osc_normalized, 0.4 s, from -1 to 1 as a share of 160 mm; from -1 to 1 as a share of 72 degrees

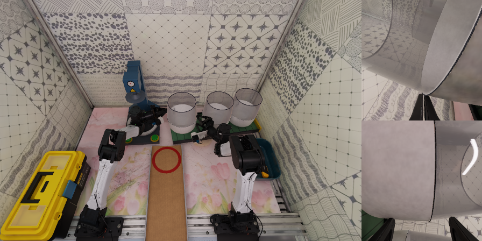R 497 -165 141, 75 66 -1, -2 4 100, 74. L 582 20 142, 29 -95 12, -26 -19 -95, 4. Camera -110 -44 889, 63 -2 -77, -2 -100 1

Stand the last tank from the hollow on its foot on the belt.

[-0.009, 0.002, -0.015, 0.002, -0.003, 0.008, -0.60, -0.005, -0.011, -0.029, 0.008, 0.001, -0.004, 0.91]
